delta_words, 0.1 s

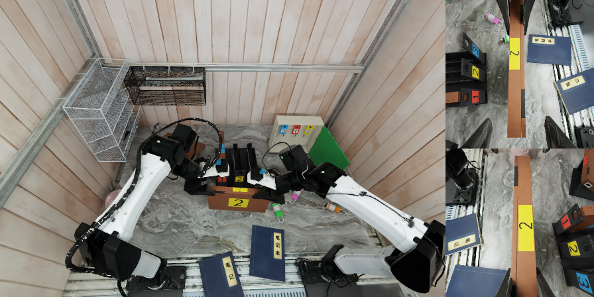R 122 650 323, -73 69 4, 6 0 100, 23. L -26 609 329, 62 78 -3, -5 0 -100, 56. Camera 878, 1 78 62, 100 -1 0

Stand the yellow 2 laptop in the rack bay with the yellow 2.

R left 1 up 3 away 1 tipaway 0 close 23 L right 6 down 7 away 1 tipaway 0 open 1
